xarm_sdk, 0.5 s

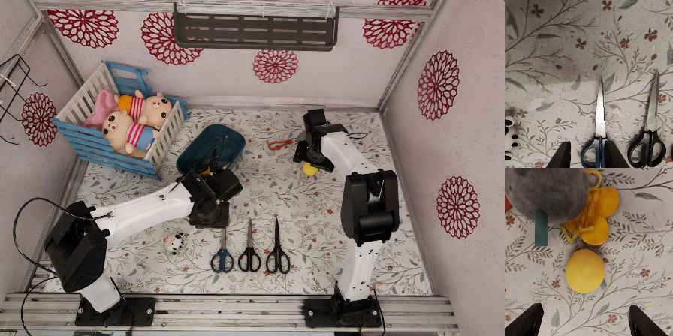R 444 -259 87, 30 -11 -95, -34 -94 0, 79. L 230 52 93, 15 -5 -99, -3 -100 5, 27. Camera -107 -39 918, 53 -2 -85, 0 -100 2
right.set_servo_cartesian([444.4, -259.4, 86.5, 179.8, -18.7, -19.9])
right.set_gripper_position(718)
left.set_servo_cartesian([229.8, 52.3, 92.5, 177.1, -8.5, -1.1])
left.set_gripper_position(251)

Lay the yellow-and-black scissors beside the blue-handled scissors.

right.set_servo_cartesian([444.6, -259.5, 86.6, 179.8, -18.7, -19.8])
right.set_gripper_position(719)
left.set_servo_cartesian([296.9, 62.1, 110.2, 177.0, -4.2, -7.6])
left.set_gripper_position(249)
